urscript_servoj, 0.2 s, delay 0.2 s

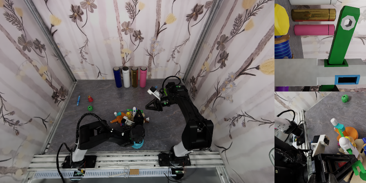R joints 4 88 78 -80 -65 -53, 249 -132 257, -6 90 -42, 82 -19 -54, 17. L joints -73 119 57 58 -72 -93, 274 -81 147, 100 -6 -2, 2 -1 100, 25. Camera -141 -59 877, 64 -1 -77, -2 -100 0
servoj([0.0649, 1.5275, 1.3609, -1.3962, -1.1306, -0.9259]) # right
rq_move(212) # right
servoj([-1.2778, 2.0799, 0.9950, 1.0152, -1.2545, -1.6312]) # left
rq_move(193) # left

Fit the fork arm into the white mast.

servoj([-1.3867, 1.8585, 0.9197, 0.7748, -1.3765, -1.6833]) # left
rq_move(191) # left
